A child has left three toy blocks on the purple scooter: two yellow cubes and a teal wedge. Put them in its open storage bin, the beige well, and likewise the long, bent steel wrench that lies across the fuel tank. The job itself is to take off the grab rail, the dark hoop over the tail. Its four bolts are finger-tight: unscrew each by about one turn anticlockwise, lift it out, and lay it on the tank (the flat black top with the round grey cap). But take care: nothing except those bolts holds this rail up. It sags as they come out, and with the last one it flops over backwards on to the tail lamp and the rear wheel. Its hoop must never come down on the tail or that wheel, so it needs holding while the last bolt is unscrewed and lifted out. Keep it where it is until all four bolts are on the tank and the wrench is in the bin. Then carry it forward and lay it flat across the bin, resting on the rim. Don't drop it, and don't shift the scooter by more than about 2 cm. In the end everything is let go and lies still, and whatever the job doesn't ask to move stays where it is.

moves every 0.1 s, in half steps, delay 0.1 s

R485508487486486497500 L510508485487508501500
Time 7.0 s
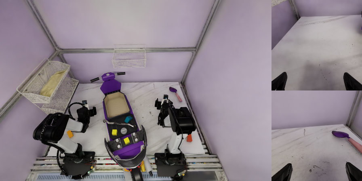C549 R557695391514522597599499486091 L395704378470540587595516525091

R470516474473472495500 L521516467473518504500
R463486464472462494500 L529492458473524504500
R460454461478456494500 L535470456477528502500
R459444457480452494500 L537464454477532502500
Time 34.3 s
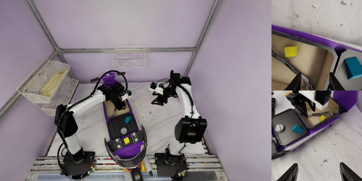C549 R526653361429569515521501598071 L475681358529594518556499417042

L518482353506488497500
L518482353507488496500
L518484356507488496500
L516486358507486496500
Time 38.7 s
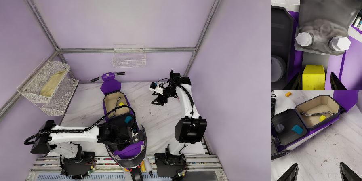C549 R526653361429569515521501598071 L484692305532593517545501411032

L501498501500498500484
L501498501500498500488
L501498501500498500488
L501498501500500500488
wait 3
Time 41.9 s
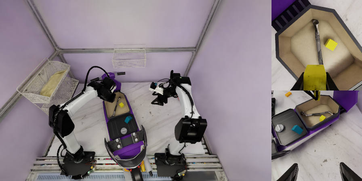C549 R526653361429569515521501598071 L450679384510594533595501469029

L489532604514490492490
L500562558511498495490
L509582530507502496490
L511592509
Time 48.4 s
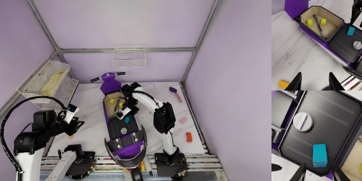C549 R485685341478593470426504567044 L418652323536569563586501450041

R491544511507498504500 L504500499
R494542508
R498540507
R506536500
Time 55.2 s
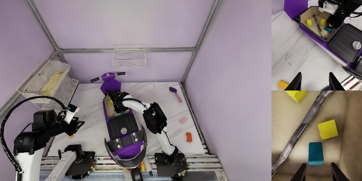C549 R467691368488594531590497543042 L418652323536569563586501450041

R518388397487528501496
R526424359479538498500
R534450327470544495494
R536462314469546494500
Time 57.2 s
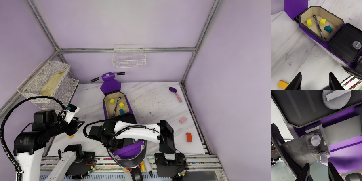C549 R469680296499600501600501498031 L418652323536569563586501450041

R511500497497502494500
R507502499
R503502500
hold
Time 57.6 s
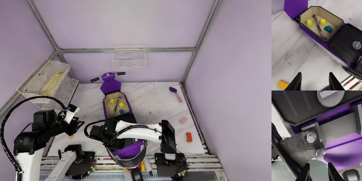C549 R471679295501600500600499497031 L418652323536569563586501450041

R497502503
R496502501
R496502501
R496502501
R496502501
R496502501
R496502501
R496502501
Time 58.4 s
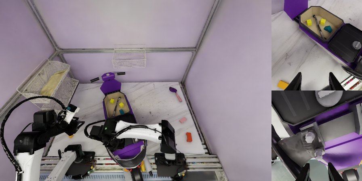C549 R471679295501600500600499497031 L418652323536569563586501450041

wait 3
R499506501
R500516503
R501522501
R504524502
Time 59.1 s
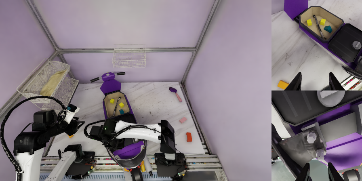C549 R470680295501600500600499497031 L418652323536569563586501450041

R504522499
R503522500
R504522499
R506516500501498501494
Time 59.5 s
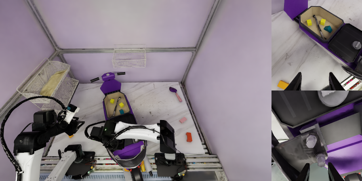C549 R470684295501600500600499497031 L418652323536569563586501450041

R504508499501498501494
R506504500
R506502500
R507502502
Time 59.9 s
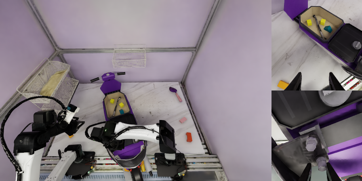C549 R470685295501600500600499497026 L418652323536569563586501450041

R507500502
R504496502
R501492501
R501492501
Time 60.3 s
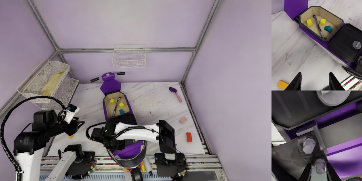C549 R471685295501600500600499497026 L418652323536569563586501450041

R501496501
hold
R501500501501500499474
R501502501501500499475
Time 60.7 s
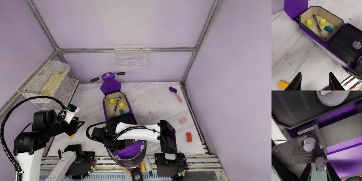C549 R471685295501600500600499497011 L418652323536569563586501450041

R501500501500500500490
R501500501500500500490
R501502501500500500490
R501500499501456499490
R500500500501410499490
R500500500501374499490
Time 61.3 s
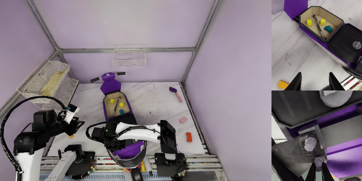C549 R471685295501600500599499512011 L418652323536569563586501450041

R500500503501356499490
R499500501501348499490
R499500501500342500490
R499500501500340500490
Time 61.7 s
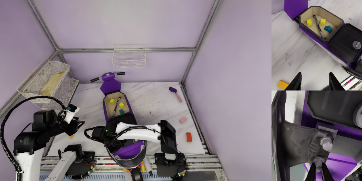C549 R471684295501600501568499573011 L418652323536569563586501450041

R497500500500338500490
R496500498499338499490
R496500498499338499490
R496498498499338499490
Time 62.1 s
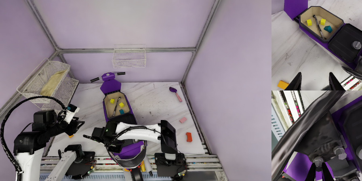C549 R472684295501600502498498600011 L418652323536569563586501450041

R494498497497338500490
R494500497497382500514
R494500497497426500511
R494500494497462500509
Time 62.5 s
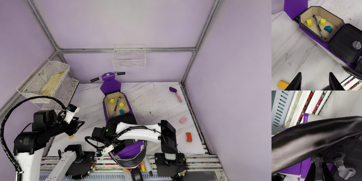C549 R472684296501600503440499580022 L418652323536569563586501450041

R494500494496482501500
R494500494496490501500
R494500494496496501500
R494500494496542501500
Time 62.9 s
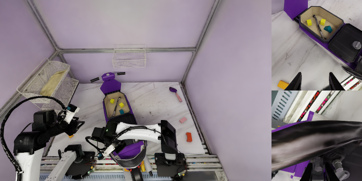C549 R472684296501600503434499575022 L418652323536569563586501450041

R494500494496590501500
R494500494497628503500
R494500494497648503500
R494500494497658503500
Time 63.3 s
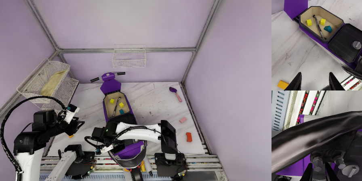C549 R472684296501600503473498596022 L418652323536569563586501450041

R496500496497662503500
R496500496497666503500
R496500496497668503500
R494500494497668503500
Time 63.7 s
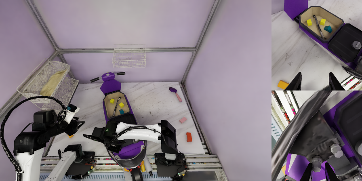C549 R472684296501600503546497589022 L418652323536569563586501450041

R496500496497668503500
R494500497497668503500
R494500497497668503500
R494500497499624501478
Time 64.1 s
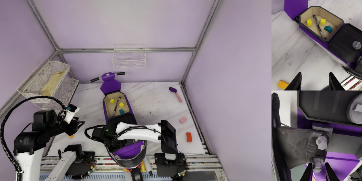C549 R472684295501600501595498532022 L418652323536569563586501450041

R496500498499580501478
R496500498499544501489
R496500498499526501489
R496500498499516501489
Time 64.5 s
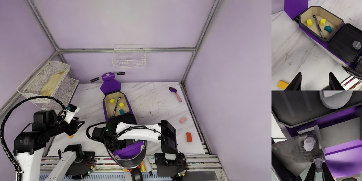C549 R472684295501600501600499502012 L418652323536569563586501450041

R496500498500466500490
R494500500500418500490
R494500500499378499490
R496500498499356499490
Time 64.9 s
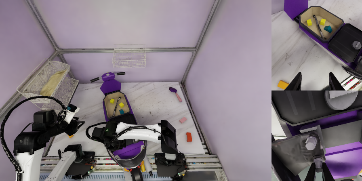C549 R472684295501600501597499526012 L418652323536569563586501450041

R496500498499344499490
R496500498499338499490
R496500498499336499490
R496498498499334499490
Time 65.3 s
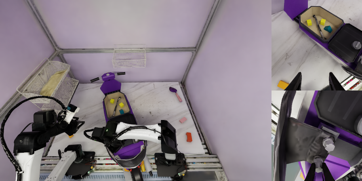C549 R472684295501600502555498583012 L418652323536569563586501450041

R496498498499334499490
R496498498499334499490
R497498497497332497490
R496498496497332497490
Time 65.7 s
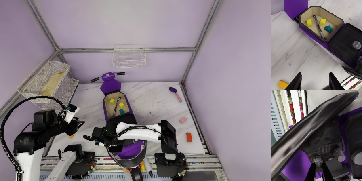C549 R471684296501600503481497598012 L418652323536569563586501450041

R497500494496376498514
R499500496496422498510
R499502496496458498508
R499502496496476498500
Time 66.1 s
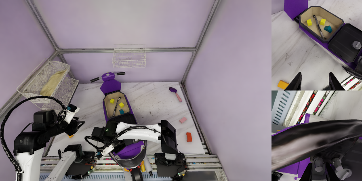C549 R471684296500600502438498579022 L418652323536569563586501450041

R500502494496486498500
R500500494496490498500
R499502496497538500500
R500502497499586499500
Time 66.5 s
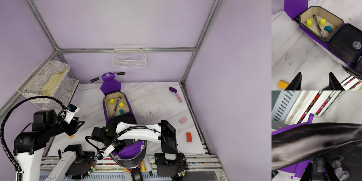C549 R471683295500600501436499576022 L418652323536569563586501450041

R500502497499626499500
R501502499499648499500
R501504499499658499500
R503504500499664499500
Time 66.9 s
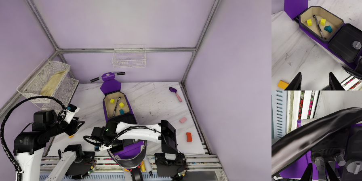C549 R471683295500600501490499600022 L418652323536569563586501450041

R501504501499666499500
R501506501499668499500
R501506501499668499500
R500506500499668499500
